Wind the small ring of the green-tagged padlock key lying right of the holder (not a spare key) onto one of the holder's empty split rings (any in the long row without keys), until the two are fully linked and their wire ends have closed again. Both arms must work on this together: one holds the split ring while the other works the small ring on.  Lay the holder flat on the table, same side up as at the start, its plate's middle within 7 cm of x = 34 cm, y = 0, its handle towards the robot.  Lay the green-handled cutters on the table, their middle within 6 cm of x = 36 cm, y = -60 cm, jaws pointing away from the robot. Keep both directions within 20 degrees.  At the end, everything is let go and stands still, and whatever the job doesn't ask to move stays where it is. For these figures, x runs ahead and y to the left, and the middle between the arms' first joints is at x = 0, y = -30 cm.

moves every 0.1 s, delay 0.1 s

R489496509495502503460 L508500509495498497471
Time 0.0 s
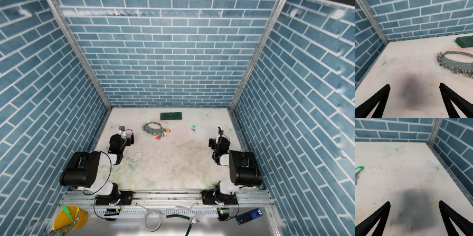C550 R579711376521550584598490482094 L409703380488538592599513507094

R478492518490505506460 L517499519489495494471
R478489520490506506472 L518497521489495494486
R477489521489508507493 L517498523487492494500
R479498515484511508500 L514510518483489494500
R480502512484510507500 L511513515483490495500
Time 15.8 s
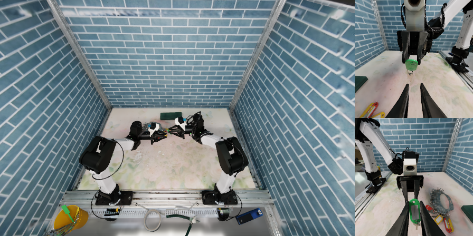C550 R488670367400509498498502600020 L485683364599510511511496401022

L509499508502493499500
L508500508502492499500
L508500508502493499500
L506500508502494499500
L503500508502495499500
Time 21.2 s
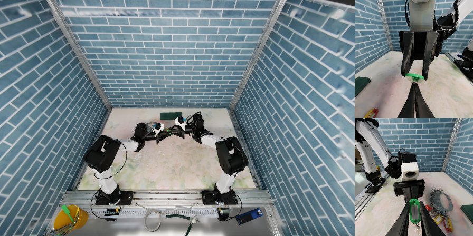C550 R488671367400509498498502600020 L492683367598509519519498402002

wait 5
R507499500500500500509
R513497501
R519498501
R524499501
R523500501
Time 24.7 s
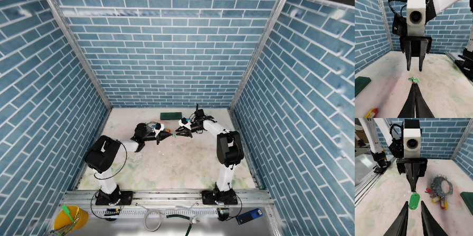C550 R500680369406531485485501599024 L492683366598509519520498402002

R499502500
hold
hold
hold
hold
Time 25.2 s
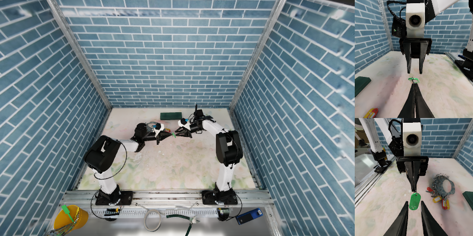C550 R499681368406532484484502599024 L492683366598509519520498402002

R497497501498498499487 L501501500500506497498
R494495501496496498487 L500500501500511495498
R495496500496496498493 L500501502500510496498
R495499495495496497500 L500503505500511495498
R496500493494496496500 L501502504500512495498
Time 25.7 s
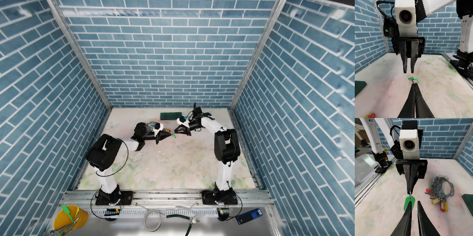C550 R497679370407533481481504598012 L491682366599505511511498401002

R495499495494496497500 L502502505500512495498
R495498496494495497500 L501503504500512495498
R495499495493495496500 L500503503500513494498
R496499494493495496500 L500503504500512495498
R498500492494497497500 L499504504499508496498
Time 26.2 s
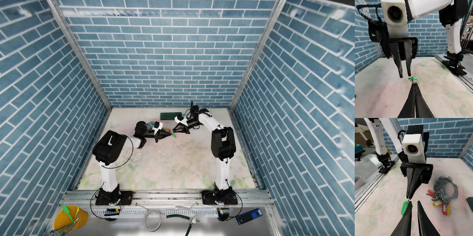C550 R495677371410535475476507597012 L492682366600498495495498400002

R500502492495498498500 L499503503499505498498
R501502493496499498500 L500503503
R500502496497499499500 L500505506
R500502497 L500507508
R500502498 L500508508
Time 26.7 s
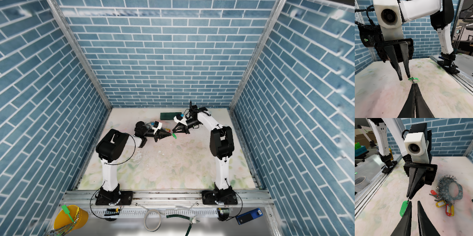C550 R495677370411535472474511596012 L492681365599496489489500401002

R500502498 L500508507
L500506506
L500503505
L501501503
L501500502
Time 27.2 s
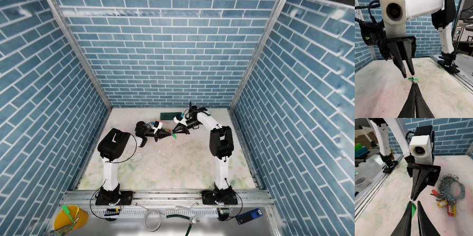C550 R495678369411535471474513596012 L492683366599496490490498401002

hold
hold
hold
hold
hold
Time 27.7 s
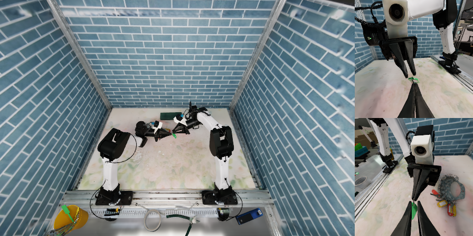C550 R495678369411535471474513596012 L492683367599496491491498400002

R498500499
R497500499
R495500498
R495500497
R496500498
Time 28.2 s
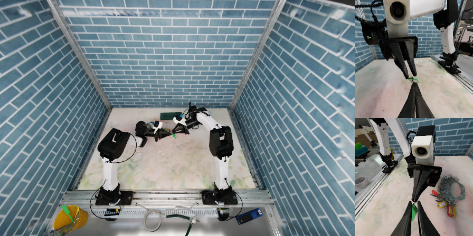C550 R494678369411536471473512596012 L492683367600496491491497400002

R498497499
R500496500
R500496499
R500496499
R500496499
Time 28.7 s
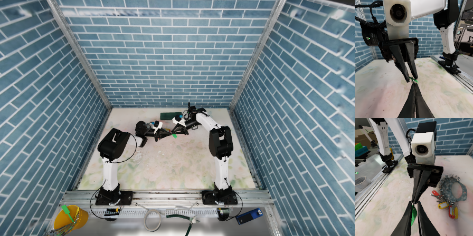C550 R493679369411536471474513596012 L492683367600496491491497400002

R500494499
R500494499
R500494499
R501494499
R500494499
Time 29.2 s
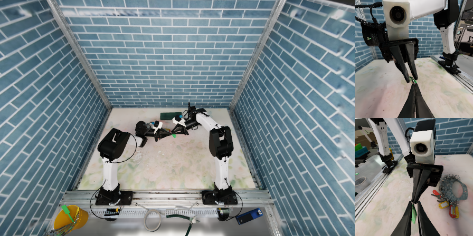C550 R493679369411536471474513596012 L492683367600496491491497400002

R500496499
hold
hold
hold
hold
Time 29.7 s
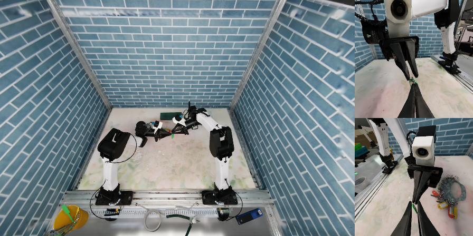C550 R493678368411536471474512596012 L492683367600496491491497400002

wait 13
R501501500
R501502500
R501502500
R501502500
R501502501
R501502501
R501502501
R501502501
R500502501
R500502501
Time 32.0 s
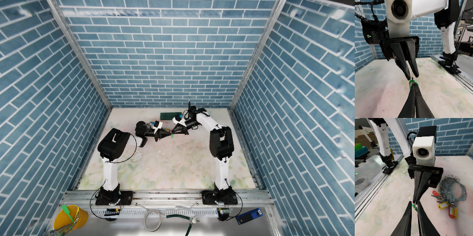C550 R493678368411535471474512596012 L492683367600496491491497400002

R501502501
R500502501
R500502501
hold
hold
R501502501
R501502501
R500502501
R500502501
R500502501
R500502501
hold
R500502501500500500494
R500502501500500500494
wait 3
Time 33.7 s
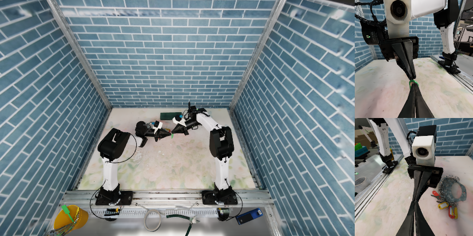C550 R493678368411535471474512596003 L492683367599496490490497401002

hold
R500501500500500499496
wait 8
L500500501500499500514
L500500501500499500512
L500500501500499500509
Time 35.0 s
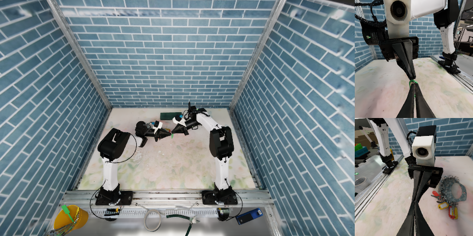C550 R493678368411535471474512596002 L492683367599496491491497400014

hold
hold
hold
L485500503499497502500
L470500507498493503500
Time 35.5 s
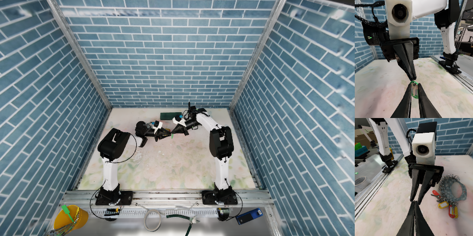C550 R493679368411536471474512596002 L492683367600496491491497400014

L461500508498491504500
L460499510497487506500
L465502510495484507500
L471506511493481509500
L473510513492479510500
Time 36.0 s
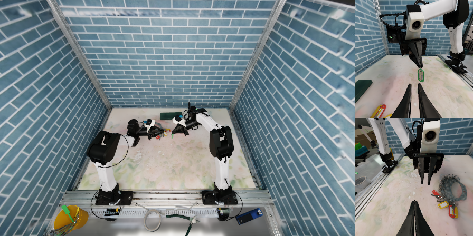C550 R493679368411536471474512596002 L477680372599502510511496401014

L476513515491478510500
L477514514490477510500
L479514514490476510500
L479513514490476511500
L479512515491476511500
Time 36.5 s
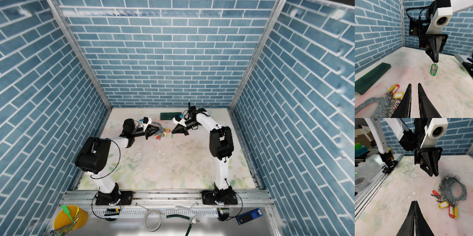C550 R493679368411536471474512596002 L470682378591515538540491409014

L480512514491475511500
L481514513491475510500
L481514513491475509500
L482514513490475508500
L481513513490475507500
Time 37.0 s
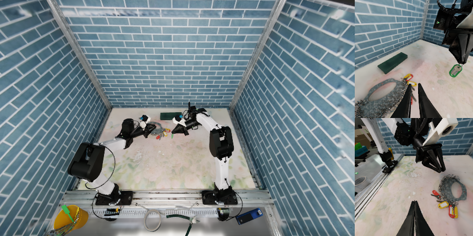C550 R493679368411536471474512596002 L463684385573530562567491426014

L480511513490474506500
L480508515491474505500
L480506516492473504500
L480503518494473503500
L481501520495473501500
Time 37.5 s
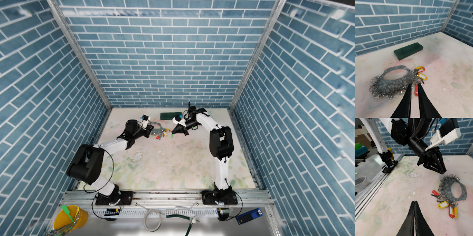C550 R493679368411536471474512596002 L457690389548545576586491450014

L481503520495472500500
L481507521494472498500
L482514520492472497500
L482519519492472495500
L482520518492472494500
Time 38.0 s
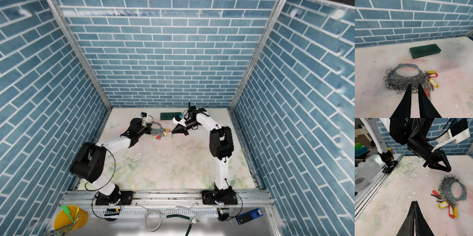C550 R493679368411536471474512596002 L452692396522550583597489480014

L484520517493473492500
L485520517494473490500
L486521516495473488500
L487523515495473488500
L487524516495473487500
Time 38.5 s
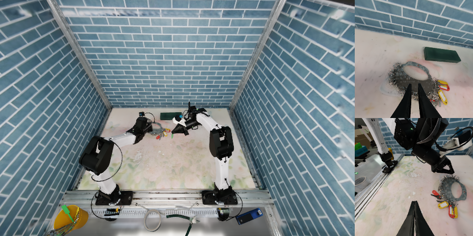C550 R493679368411536471474512596002 L447700402501556583597480512014

L487525516495473487500
L486528518496474487495
L485530518495475488495
L487525513496480491500
L489523512497485493500
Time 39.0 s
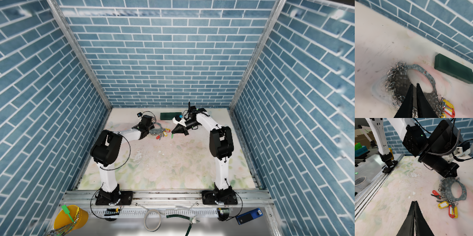C550 R493679368411536471474512596002 L444708409487561578586468539008

L488520511498488495500
L489520513498490497500
L489519511498491498500
L490517509498493498500
L491515507498494498500
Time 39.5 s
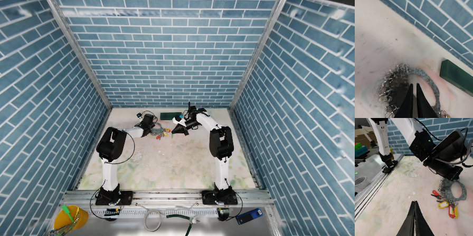C550 R493679368411536471474512596002 L443713413483563576581465548008

L491514507498494499500
L492515507498494499500
L492516507498495499500
L492515505498495499500
L492513503498496500500
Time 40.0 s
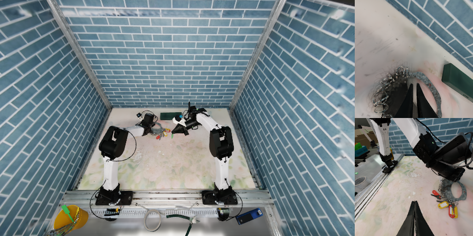C550 R493679368411536471474512596002 L442715416481563575578464551008

L493510501498496500500
L494509501498497500500
L494509501498497500500
L494509500498497500500
L495509500
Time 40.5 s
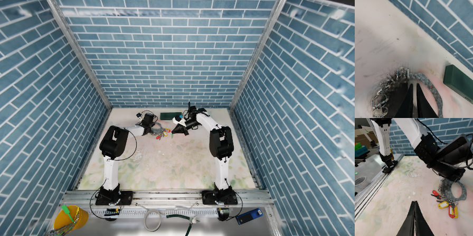C550 R493679368411536471474512596002 L441716416480564574577464552008

L496506499
L498503500
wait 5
R500500500500500500507 L499501501
L498502502
L496504503
